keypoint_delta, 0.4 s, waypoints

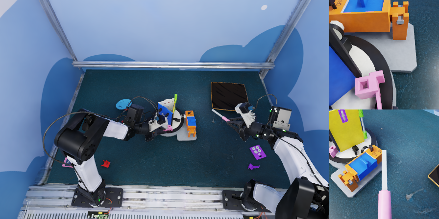R 282 681 402, -64 49 60, 69 3 72, 11. L -7 798 423, 83 52 17, 15 8 -98, 10. Camera 847, 0 82 57, 100 0 0

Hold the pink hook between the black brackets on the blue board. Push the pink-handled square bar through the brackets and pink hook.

R500500500507501508492500491 L502499499499500506500500497
